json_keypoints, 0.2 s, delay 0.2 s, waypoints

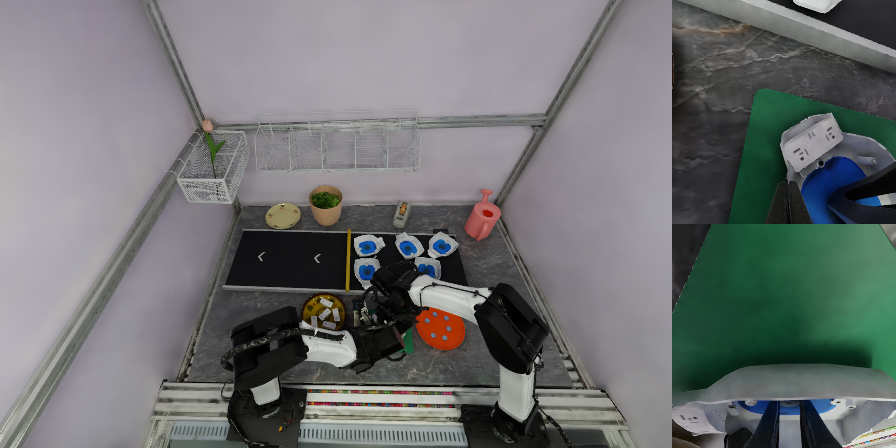R 211 -14 21, -19 19 -96, -75 -67 2, 14. L 210 35 27, 64 -12 -76, 16 -95 28, 2. Camera -100 89 894, 64 8 -76, 9 -100 -3
{"right": {"points": [233.7, -36.4, 136.3, 223.7, -2.2, 20.5, 198.0, -25.1, 21.0]}, "left": {"points": [133.4, 50.0, 119.0, 211.5, 24.9, 30.7, 207.9, 46.1, 24.3]}}

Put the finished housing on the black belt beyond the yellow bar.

{"right": {"points": [233.3, -36.3, 176.4, 230.3, 3.7, 60.4, 191.4, -31.0, 61.1]}, "left": {"points": [133.7, 51.8, 117.4, 211.1, 28.0, 28.3, 207.9, 47.0, 22.7]}}
